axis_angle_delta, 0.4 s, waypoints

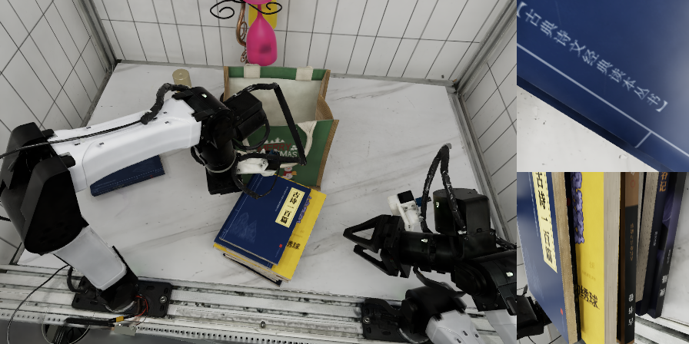R 109 -158 154, 29 77 -57, -21 -54 -82, 50. L 218 98 123, 4 -8 -100, -96 -28 -2, 0. Camera -137 5 742, 54 5 -84, 9 -100 1

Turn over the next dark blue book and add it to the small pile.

right position: 0.0 0.0 0.0; rotation: 0.60 -0.69 -0.41 0.1; gripper: 5.1
left position: -0.4 0.1 0.0; rotation: 0.30 0.95 0.03 1.5; gripper: 0.0
